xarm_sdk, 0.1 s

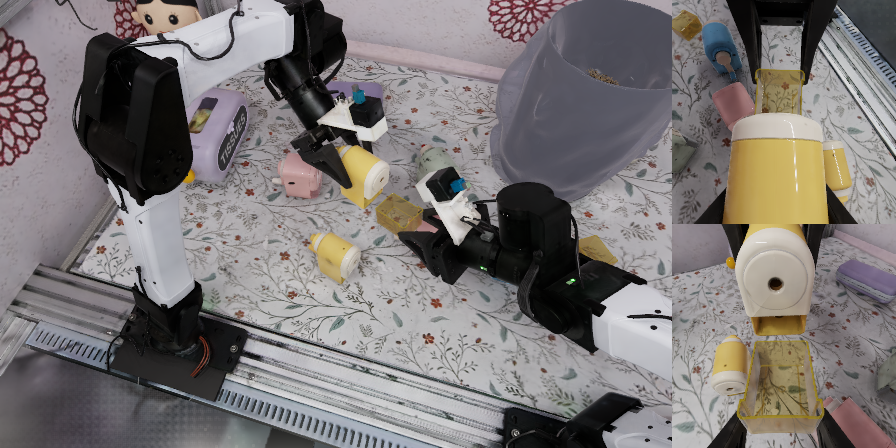R 212 -17 155, 39 79 -47, 89 -45 -1, 47. L 265 91 190, -32 -65 -69, -90 43 1, 48. Camera -134 -5 695, 50 16 -85, 28 -96 -2
right.set_servo_cartesian([212.1, -17.5, 154.8, -179.2, -62.1, 62.6])
right.set_gripper_position(440)
left.set_servo_cartesian([265.1, 91.0, 190.1, 179.0, -46.5, -115.0])
left.set_gripper_position(449)

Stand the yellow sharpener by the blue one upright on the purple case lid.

right.set_servo_cartesian([212.3, -17.1, 157.2, -179.9, -61.3, 64.0])
right.set_gripper_position(310)
left.set_servo_cartesian([265.6, 90.8, 188.1, 179.1, -46.6, -115.2])
left.set_gripper_position(286)
